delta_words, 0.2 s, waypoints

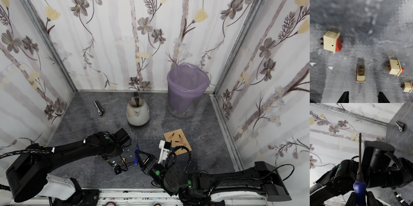R -55 585 233, -74 1 67, 17 97 18, 14. L -215 800 324, -13 95 27, -91 -1 -42, 32. Camera 864, 2 76 65, 100 -2 0

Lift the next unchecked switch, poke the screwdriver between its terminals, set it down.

R tipaway 0 close 14 L up 5 away 3 tipaway 1 cw 1 tipleft 1 open 1
